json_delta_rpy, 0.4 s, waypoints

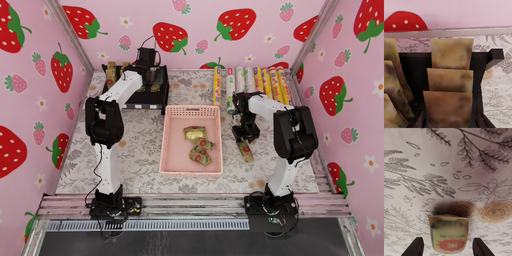R 267 -231 38, -20 -6 -98, 26 -97 1, 53. L 565 183 150, 67 -1 -74, -5 -100 -2, 52. Camera -167 -3 889, 51 1 -86, -1 -100 -1

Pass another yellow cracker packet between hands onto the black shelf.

{"right": {"position": {"x": -2.1, "y": -2.9, "z": -22.3}, "rotation": {"roll": 0.3, "pitch": -1.7, "yaw": -0.1}}, "left": {"position": {"x": -0.1, "y": 0.0, "z": 0.1}}}
